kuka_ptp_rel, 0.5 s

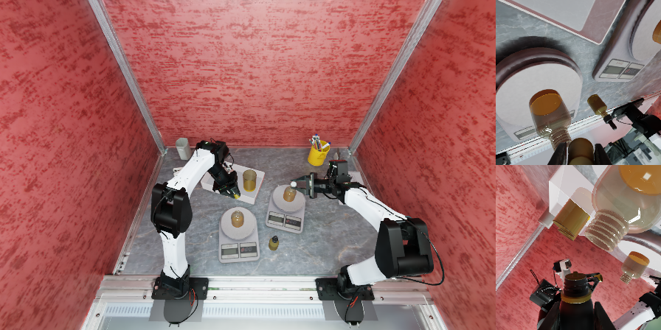R joints 5 86 55 -13 -55 100, 351 -137 181, 34 84 -41, -79 3 -61, 24. L joints -18 113 105 -86 33 -23, 312 105 162, -23 -49 -84, 15 -87 47, 20. Camera -129 55 872, 65 0 -76, 0 -100 0

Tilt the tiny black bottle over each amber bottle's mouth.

R: PTP_REL {A1 -0.62, A2 -1.51, A3 -4.53, A4 5.51, A5 -1.09, A6 -18.41}
R: GRIP(9.8)
L: GRIP(7.3)
